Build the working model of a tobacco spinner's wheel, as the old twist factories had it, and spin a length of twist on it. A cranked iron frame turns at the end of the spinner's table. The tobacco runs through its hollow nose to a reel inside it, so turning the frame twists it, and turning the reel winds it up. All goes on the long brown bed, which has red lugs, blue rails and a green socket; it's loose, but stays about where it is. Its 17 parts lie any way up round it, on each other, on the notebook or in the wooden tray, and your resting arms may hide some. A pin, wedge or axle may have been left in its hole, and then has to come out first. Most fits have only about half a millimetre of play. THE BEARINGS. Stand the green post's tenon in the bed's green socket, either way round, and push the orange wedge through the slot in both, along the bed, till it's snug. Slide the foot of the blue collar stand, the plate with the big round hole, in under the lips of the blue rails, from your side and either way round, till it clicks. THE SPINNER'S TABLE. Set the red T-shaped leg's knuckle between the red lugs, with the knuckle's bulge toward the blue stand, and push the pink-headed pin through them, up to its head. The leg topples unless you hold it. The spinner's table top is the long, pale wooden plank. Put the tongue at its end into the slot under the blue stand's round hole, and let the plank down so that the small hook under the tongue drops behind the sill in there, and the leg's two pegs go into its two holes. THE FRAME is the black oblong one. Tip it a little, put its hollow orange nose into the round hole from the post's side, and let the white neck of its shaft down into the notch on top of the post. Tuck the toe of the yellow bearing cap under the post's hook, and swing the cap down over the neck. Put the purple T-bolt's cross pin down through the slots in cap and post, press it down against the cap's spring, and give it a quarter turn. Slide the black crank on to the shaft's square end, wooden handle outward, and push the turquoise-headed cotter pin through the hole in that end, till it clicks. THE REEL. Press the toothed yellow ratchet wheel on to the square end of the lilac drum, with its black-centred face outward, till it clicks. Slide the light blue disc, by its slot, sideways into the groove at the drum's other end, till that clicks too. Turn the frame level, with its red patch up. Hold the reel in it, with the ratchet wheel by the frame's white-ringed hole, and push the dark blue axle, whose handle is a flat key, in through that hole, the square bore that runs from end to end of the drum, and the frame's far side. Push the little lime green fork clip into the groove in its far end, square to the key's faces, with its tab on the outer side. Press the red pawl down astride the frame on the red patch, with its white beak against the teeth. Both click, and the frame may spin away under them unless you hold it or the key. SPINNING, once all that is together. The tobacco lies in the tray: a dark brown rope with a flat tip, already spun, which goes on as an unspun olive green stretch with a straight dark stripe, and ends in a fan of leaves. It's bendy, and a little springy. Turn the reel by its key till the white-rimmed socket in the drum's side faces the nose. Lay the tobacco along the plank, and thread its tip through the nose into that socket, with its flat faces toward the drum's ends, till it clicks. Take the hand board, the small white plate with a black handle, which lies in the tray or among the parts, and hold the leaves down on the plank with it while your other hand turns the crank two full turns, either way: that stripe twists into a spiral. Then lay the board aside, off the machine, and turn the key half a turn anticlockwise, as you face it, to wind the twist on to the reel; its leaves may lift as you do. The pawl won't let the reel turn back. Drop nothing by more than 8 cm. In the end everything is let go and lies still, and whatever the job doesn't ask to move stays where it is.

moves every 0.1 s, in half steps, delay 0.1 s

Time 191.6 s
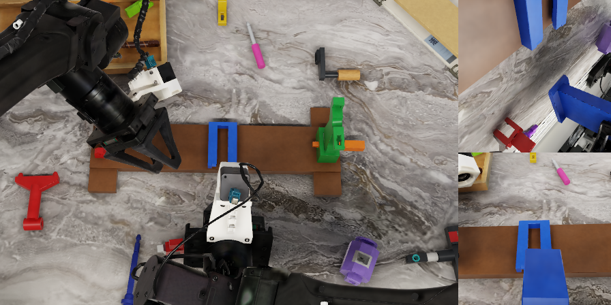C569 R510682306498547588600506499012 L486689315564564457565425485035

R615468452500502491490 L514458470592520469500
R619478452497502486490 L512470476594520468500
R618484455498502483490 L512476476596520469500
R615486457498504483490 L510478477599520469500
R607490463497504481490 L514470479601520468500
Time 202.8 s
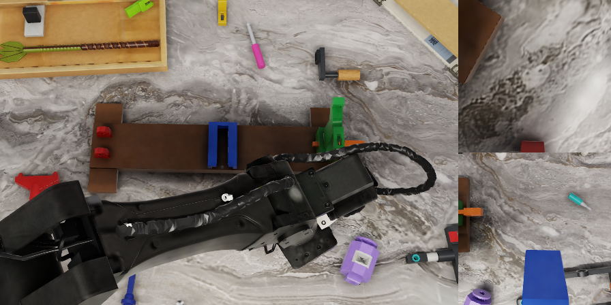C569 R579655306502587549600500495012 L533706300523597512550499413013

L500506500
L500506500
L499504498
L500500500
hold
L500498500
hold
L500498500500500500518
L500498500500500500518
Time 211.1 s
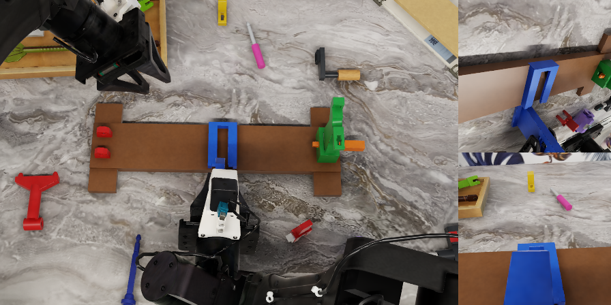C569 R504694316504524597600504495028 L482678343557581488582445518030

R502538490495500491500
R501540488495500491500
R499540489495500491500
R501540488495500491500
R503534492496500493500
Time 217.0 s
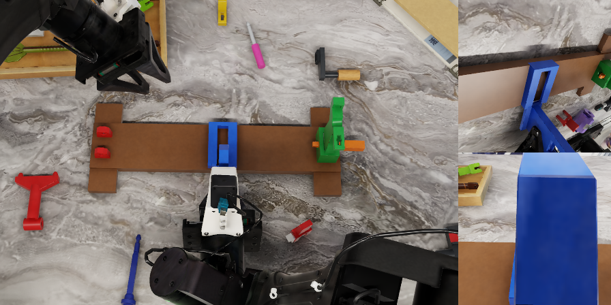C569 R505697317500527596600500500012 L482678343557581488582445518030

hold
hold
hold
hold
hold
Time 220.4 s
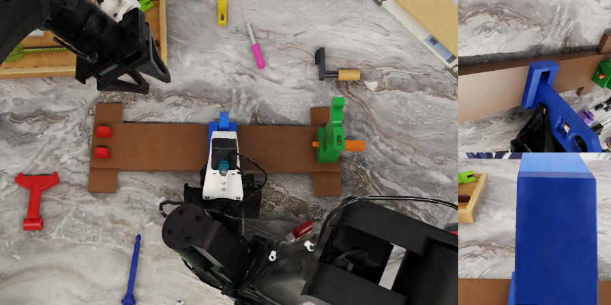C569 R504697330500527596600500500012 L482678343557581488582445518030

R499498525
R500498522
R500498518
R499498512
R500498509
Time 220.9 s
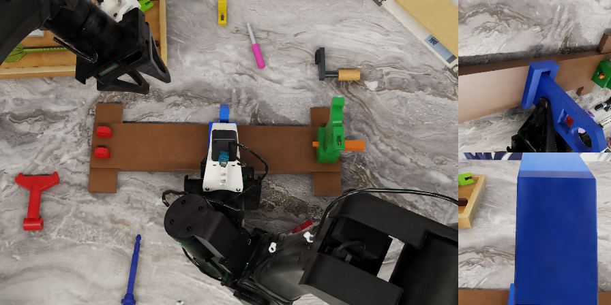C569 R504697332500527596600500500012 L482678343557581488582445518030

R500498509
R500498509
R500498509
R500498504
R499498503
hold
R499498503
R501498502500500500518
R501500502500500500518
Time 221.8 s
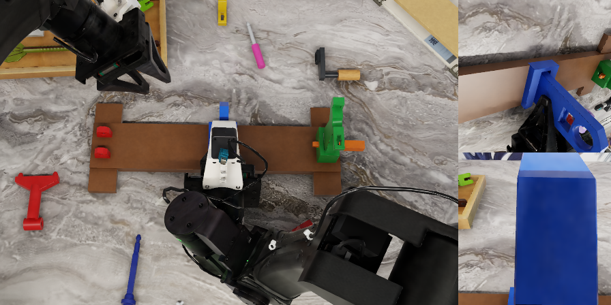C569 R505697333500527596600499500013 L482678343557581488582445518030

R500500500500500500515
R494502492
R490502489
R491502491
R491502491
R491502491
R493500490
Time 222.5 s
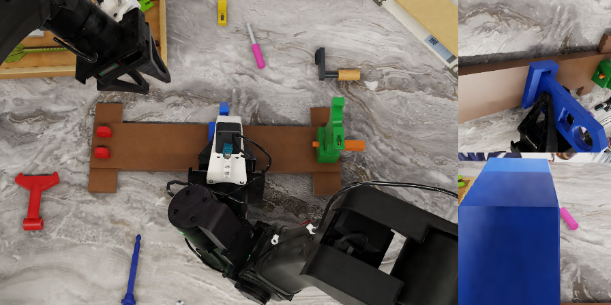C569 R506697334502527596600499498028 L482678343557581488582445518030

R495500496
hold
hold
hold
R502496481 L463516476505498511509
R500492462 L428532452510496520509
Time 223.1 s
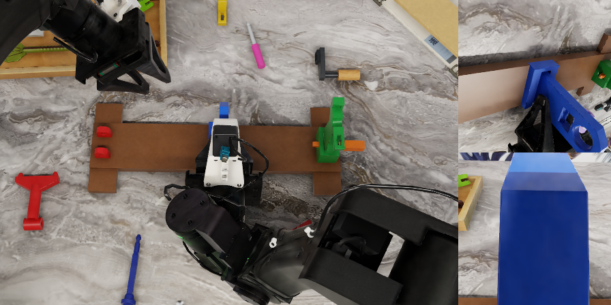C569 R505697333501527596600499499028 L482678343557582488582446518032

R501488445 L398540429514496531505
R507480440 L384524436524496533500
R514476461 L382522450517506536500
R518480482501508502500 L382536450499514541500
R521488496500508500500 L380552445481522546500
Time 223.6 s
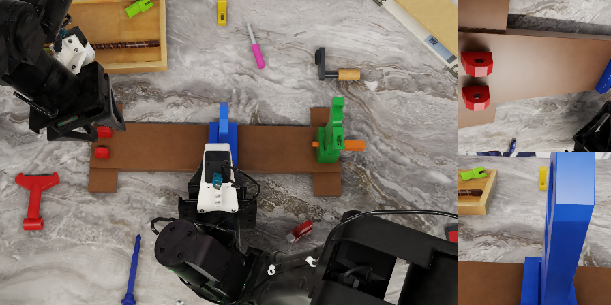C569 R503696324498527596600499502028 L464686329541591490590461518038

R520490499500506500500 L373564424463528550500
R515488499 L368572410453530553500
R515486499 L367570402449532553500
R512488501 L402544422462524540500
R507492501 L439516446475516526500
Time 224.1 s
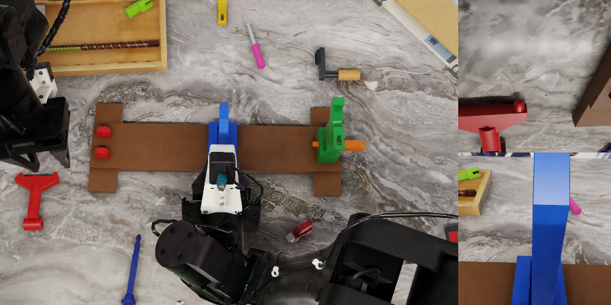C569 R504696324500527596600499500028 L442699320513594469599490509038

R504498500 L470498468487510514500
L482494473489506510500
L485496476490502507500
L487496475491502505500
L492496480491500505500
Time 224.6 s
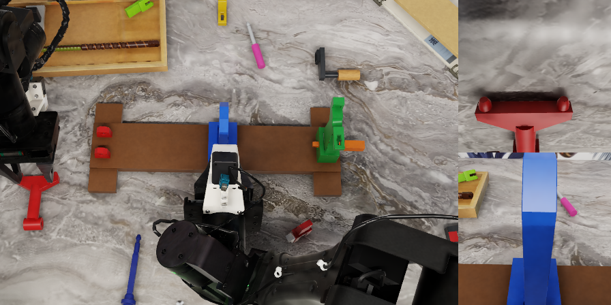C569 R505695324501527596600499499028 L438700317505593464600497504038

L494496483495500503500
L495496491
L498498496
hold
hold
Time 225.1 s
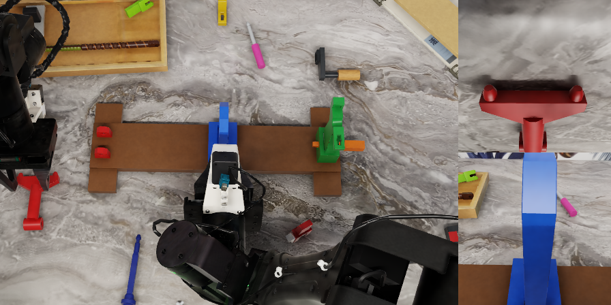C569 R505695324501527596600499499028 L437700314503592460600499503038

hold
hold
hold
hold
hold
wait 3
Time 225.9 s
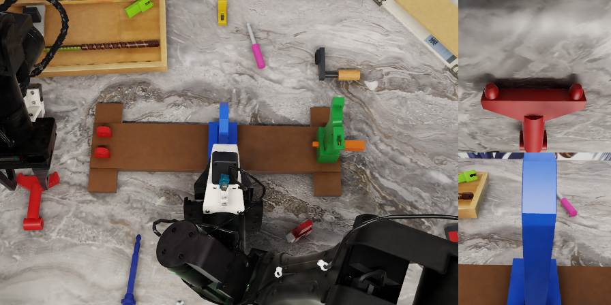C569 R505695324501527596600499499028 L437700314503592461600498503038

hold
L500512496
L501520493
L502526490
L503526496
L504524503503500501500
L504516507
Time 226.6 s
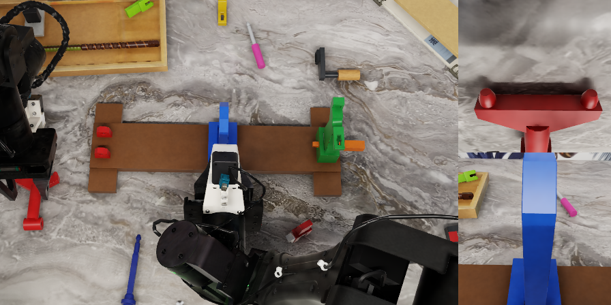C569 R505695324501527596600499499028 L436703311503591459600499503038

L503518505
L503522501
L504524498
L504520500
L504514503
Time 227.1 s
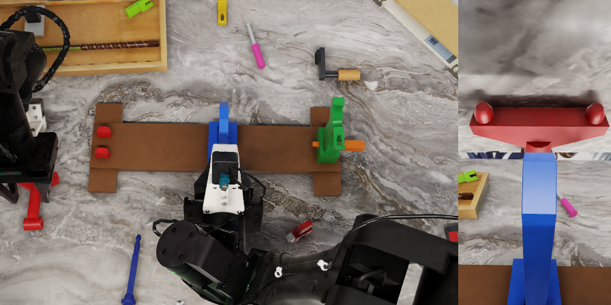C569 R505695324501527596600499499028 L436705311503592460600499504038

L504512503
L504510503
L504510503
L504508503
L504508503
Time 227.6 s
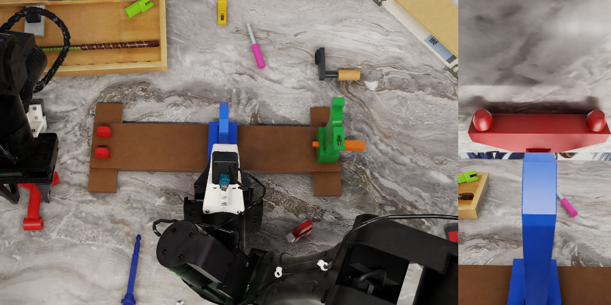C569 R505695324501527596600499499028 L436706311503592461600499504038

L503508501
L502506499
L501506497
L501504497
hold
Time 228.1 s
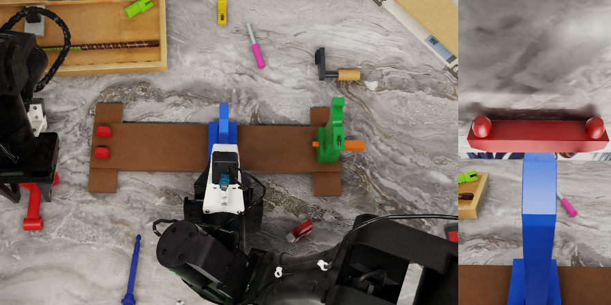C569 R505695324501527596600499499028 L437707312503592461600499504038

hold
hold
hold
L500500500500500500461
L500500500500500500461
L500500500500500500483
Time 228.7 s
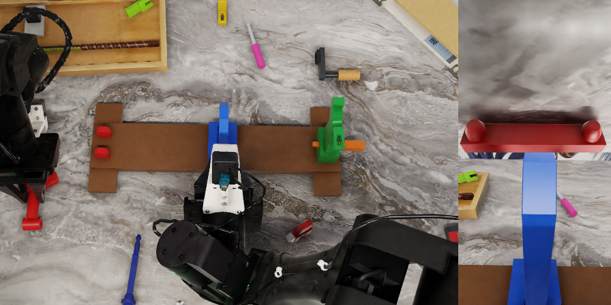C569 R505695324501527596600499499028 L437707311503592461600499504016

L500500500500500500486
L500500500500500500486
L500500500500500500486
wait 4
R502490490503508496500 L501464502
R502480481504516495500 L501428506
R504470478505522493500 L505420518520506490490
R503466476508524494500 L508422529541512479490
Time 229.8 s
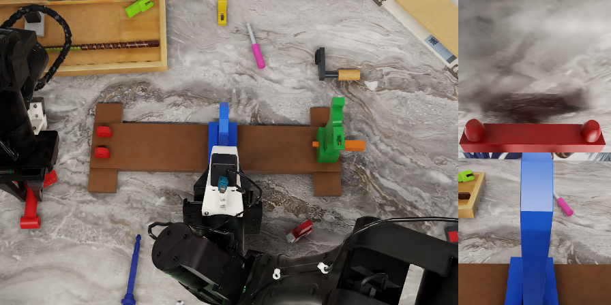C569 R505694323504527596600498497028 L437704312503592461600499504015

R511472478507524492500 L510438533560520469490
R517482480507524487500 L517456545572526461490
R518486482507520487500 L520472561581528456490
R515490486507520487500 L524476578587530455490
R515498486506518486500 L529474586591532453490
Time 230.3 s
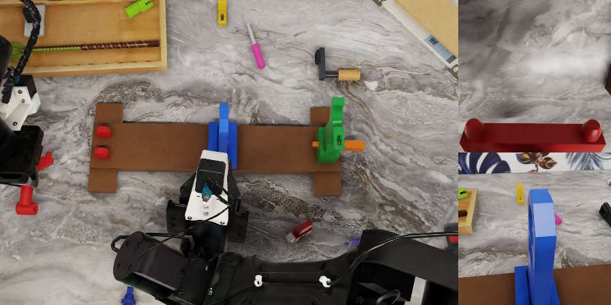C569 R503688319514523596599500486028 L438695315516598492598483491015

R511502487505516484500 L531466594595532453490
R509508486502506483500 L531460596594532456490
R504508487501498484500 L532454598595532458490
R493508490502490486500 L531446596594530461490
R483506493501486488500 L529442591593530461490
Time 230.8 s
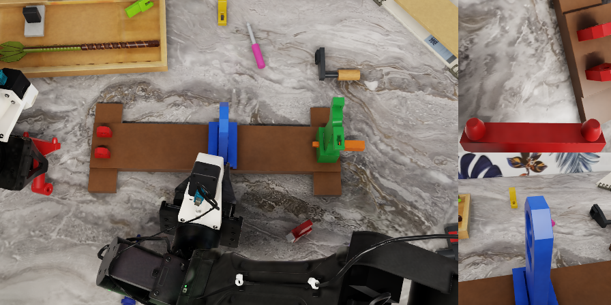C569 R502687318519522596598499481028 L441697322541587527589468468015

R465502498500480491500 L527434587590528465490
R447498502498476496500 L525430584589528468490
R428498505496468500500 L523430576584526470490
R415502505494462501500 L520434569578524473490
R389510507492448502500 L517434559573522476490
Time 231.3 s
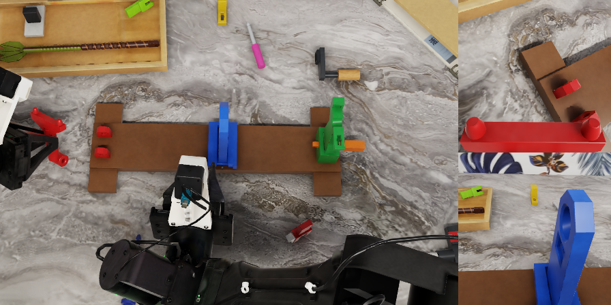C569 R496688318508523597600496493028 L444695331560563550578467448015

R367520508489438501500 L517432554572522479490
R350532510488428499500 L513430547569520480490
R337534512488422499500 L513432543564518481490
R375520510492442502500 L511432535562516481490
R419510504496462502500 L511432530559516483490
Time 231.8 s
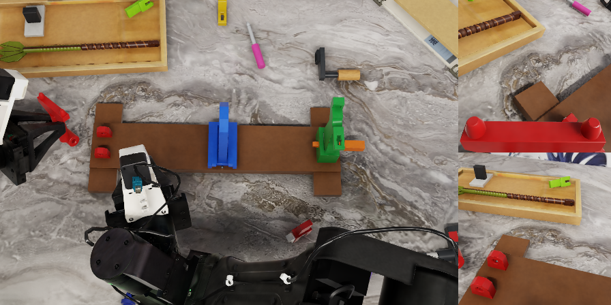C569 R471690321470530590595500532028 L447694336572539558569472433015

R457510495500478500500 L508432525557516484490
R473516496499486498500 L507432523558514486490
R481518498499492498500 L507436519556514487490
R486520498498494496500 L507438514554514488490
R488516499 L504436512548512493490
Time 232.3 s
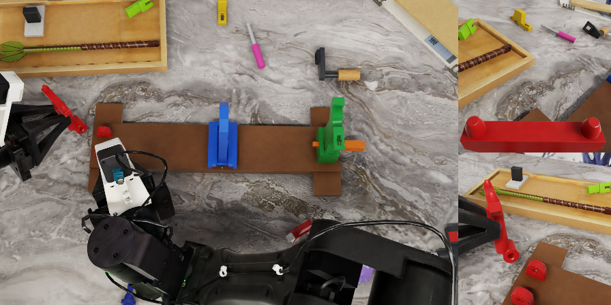C569 R467691321462530587592501540028 L448693339578521560563477426015

R493506499 L501436506541508497490
R496500500 L498440505534506501490
L497452504528506501490
L498462501521504502490
L496464502521504502490
